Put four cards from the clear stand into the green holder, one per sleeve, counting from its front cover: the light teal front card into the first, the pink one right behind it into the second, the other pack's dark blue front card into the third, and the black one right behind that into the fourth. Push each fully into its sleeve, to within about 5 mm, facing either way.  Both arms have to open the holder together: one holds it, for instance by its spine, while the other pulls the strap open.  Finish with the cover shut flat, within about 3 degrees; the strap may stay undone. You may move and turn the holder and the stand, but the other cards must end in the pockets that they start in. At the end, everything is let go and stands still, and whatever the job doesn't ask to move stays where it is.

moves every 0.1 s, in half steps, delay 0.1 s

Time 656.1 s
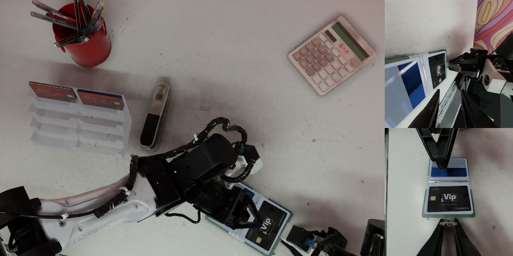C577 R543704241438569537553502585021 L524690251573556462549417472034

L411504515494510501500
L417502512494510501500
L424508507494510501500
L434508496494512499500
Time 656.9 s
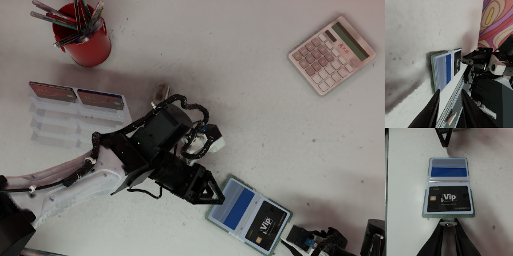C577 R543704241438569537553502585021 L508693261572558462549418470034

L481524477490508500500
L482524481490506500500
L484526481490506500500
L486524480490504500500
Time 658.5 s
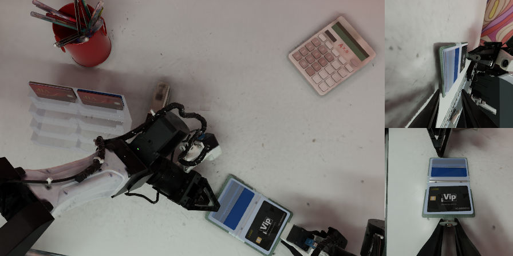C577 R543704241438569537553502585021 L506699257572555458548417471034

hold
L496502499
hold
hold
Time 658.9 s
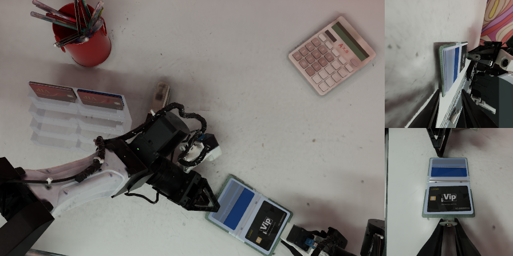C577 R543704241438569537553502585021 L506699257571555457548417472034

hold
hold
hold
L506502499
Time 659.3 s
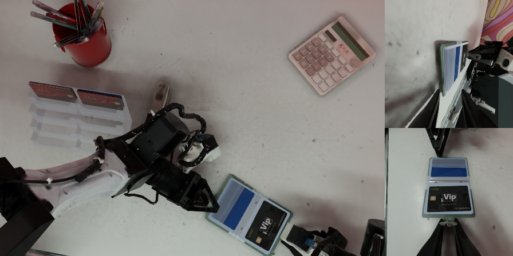C577 R543704241438569537553502585021 L506699257571556457548417473034

L511502496
L517502493
L523502492
L529500490
L531500492
L528492497
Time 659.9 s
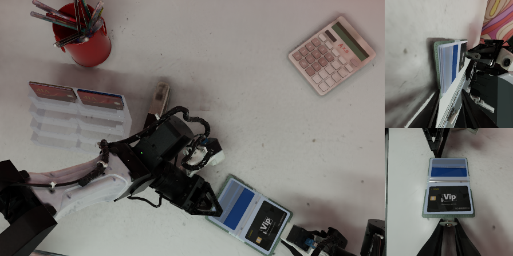C577 R543704241438569537553502585021 L507699255571555455548417473034

L527482501
L532474498506498499500
L534466497508498498500
L538458497507498497500
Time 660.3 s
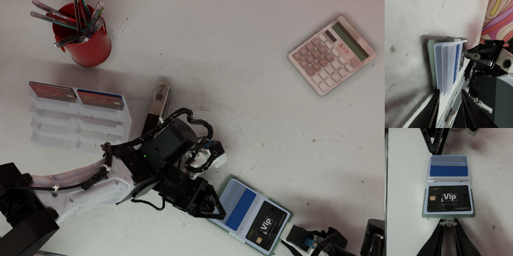C577 R543704241438569537553502585021 L510698252570555454549417475034

L539452501507496497500
L533454504507496497500
L525462505507496497500
L518470509507496497500
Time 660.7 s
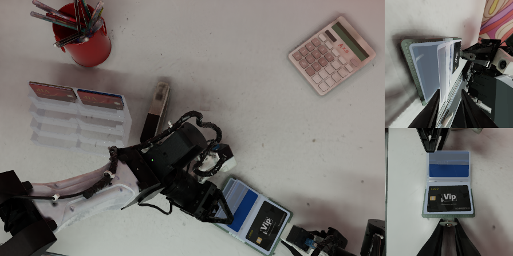C577 R543704241438569537553502585021 L512695251570555454549417474034

L514476511507496497500
L514476511507496497500
L514476511507496497500
L514476511507498497500
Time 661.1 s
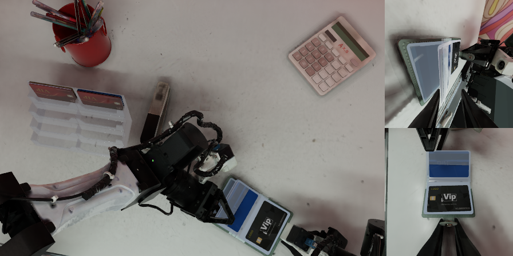C577 R543704241438569537553502585021 L513694251570555455549417475034

L514482510507498497500
L507490507
hold
hold
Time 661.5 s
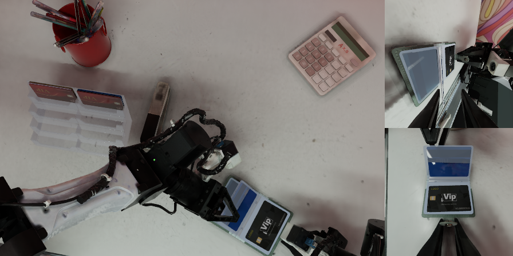C577 R543704241438569537553503585021 L515692253571556457549417473034

hold
hold
hold
hold
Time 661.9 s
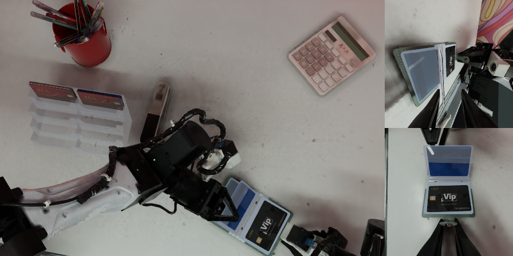C577 R543704241438569537553503585021 L515692253571556457549417472034

hold
hold
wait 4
L513492491
L526484485
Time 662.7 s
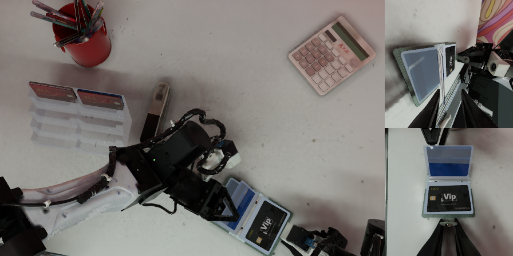C577 R543704241438569537553503585021 L515692253571556457549417473034

L541478478
L551474480
L558476483
L556484485
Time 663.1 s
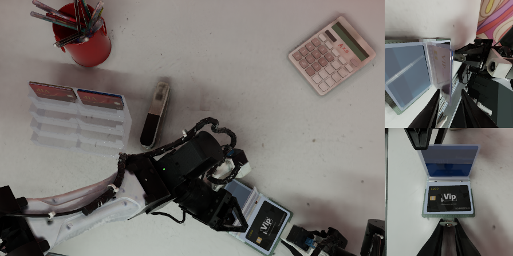C577 R543704241438569537553503585021 L519690247570556455549417472034

L544494496
L538506499
L535516501
L536524497
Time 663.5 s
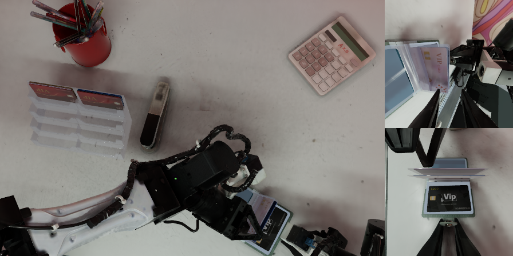C577 R543704241438569537553503585021 L525687245571555456547417471034

L530526498
L527526501
L525524503
L525524503
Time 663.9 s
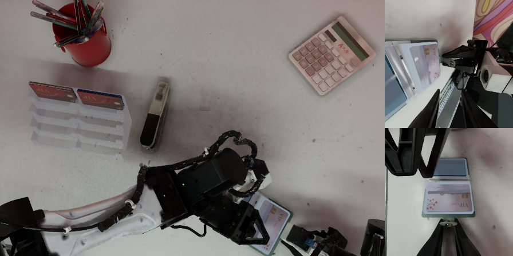C577 R543704241438569537553503585021 L528688243571556456548417472034

L527526503
L527526503
L523524504
L517520505
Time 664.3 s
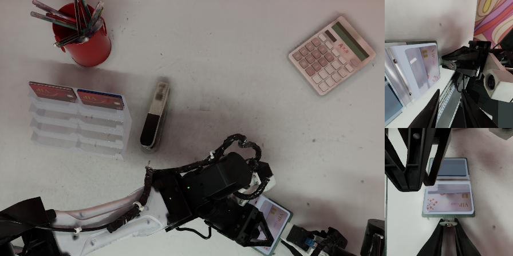C577 R543704241438569537553503585021 L530690242571556457548417472034

L514516508
L512516508
L512516508
L512516508
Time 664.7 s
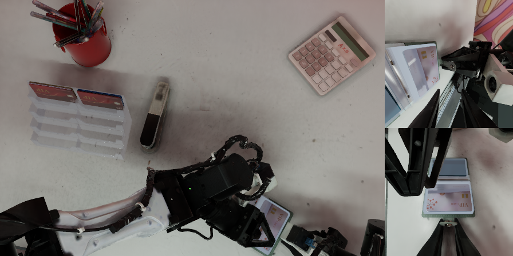C577 R543704241438569537553503585021 L530690242571556457548417472034

L509514506
L505508503
L504502501
hold
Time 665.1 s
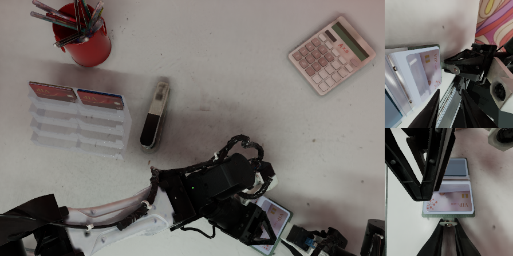C577 R543704241438569537553503585021 L531692243571556458549417472034

hold
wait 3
L472496514
L446490529
L439490530
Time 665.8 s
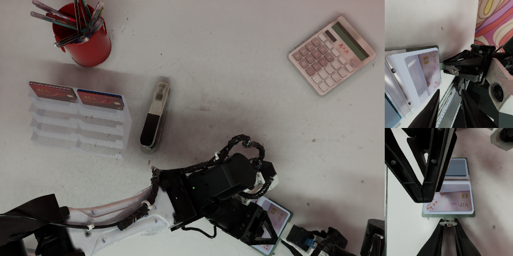C577 R543704241438569537553503585021 L531692243571556458548417472034

L421486534
L414480529498506498500
L421482515497508496500
L419488516496510499500
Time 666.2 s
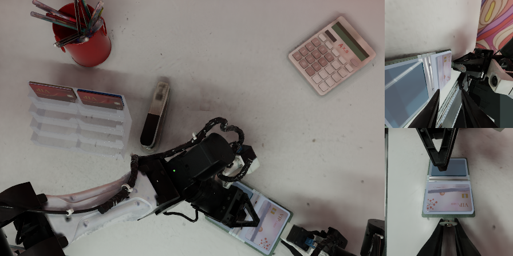C577 R543704241438569537553503585021 L522693252572557461550418473034

L422494509496510499500
L426496506496510499500
L433500501496510499500
L446502492493510497500
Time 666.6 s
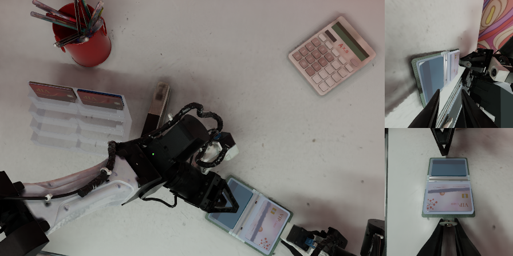C577 R543704241438569537553503585021 L513694258572558461551418472034

L453502489493510497500
L459502486493508497500
L466504484493508497500
L472508481492506500500
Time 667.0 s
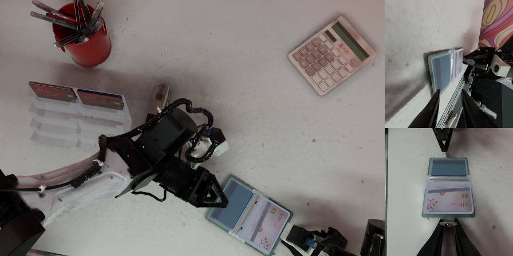C577 R543704241438569537553503585021 L509695259572557461549418470034

L476512480492506500500
L476518480490504500500
L476522482490504500500
L479520486490504500500
